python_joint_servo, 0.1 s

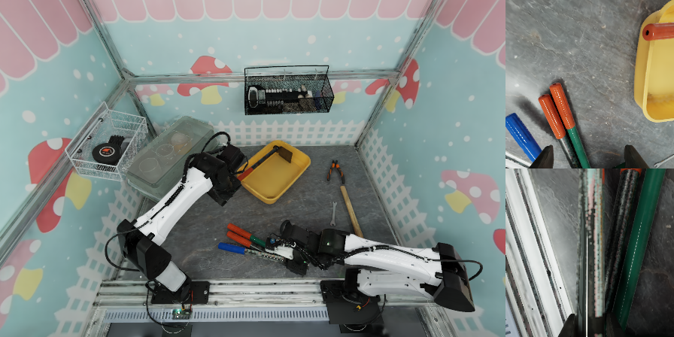R joints 68 64 43 -47 -5 -4, 83 -73 102, 7 37 -93, 95 -30 -5, 20. L joints -35 92 95 -79 -6 -81, 279 132 222, 24 -5 -97, 72 -66 22, 53. Camera -122 42 882, 62 0 -78, -1 -100 0
right.servo_j([1.179, 1.115, 0.746, -0.821, -0.086, -0.076])
right.gripper.move(0.020)
left.servo_j([-0.610, 1.607, 1.666, -1.384, -0.102, -1.422])
left.gripper.move(0.053)

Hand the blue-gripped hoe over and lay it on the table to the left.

right.servo_j([1.141, 1.097, 0.915, -0.883, -0.039, -0.089])
right.gripper.move(0.000)
left.servo_j([-0.688, 1.585, 1.628, -1.359, -0.080, -1.571])
